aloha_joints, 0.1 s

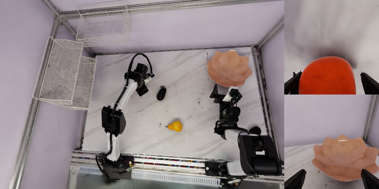R joints 2 103 27 71 8 5, 435 -309 124, 99 -11 -10, -11 -99 -6, 93. L joints -17 135 117 -65 -11 38, 475 195 38, 15 15 -98, -79 -57 -21, 93. Camera 146 -1 977, 27 17 -95, 5 -99 -16
[-0.300, 2.360, 2.036, -1.128, -0.192, 0.661, 1.00, 0.029, 1.797, 0.463, 1.236, 0.141, 0.086, 1.00]

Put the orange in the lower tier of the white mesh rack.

[-0.290, 2.355, 2.016, -1.102, -0.190, 0.667, 1.00, 0.029, 1.797, 0.463, 1.236, 0.141, 0.086, 1.00]
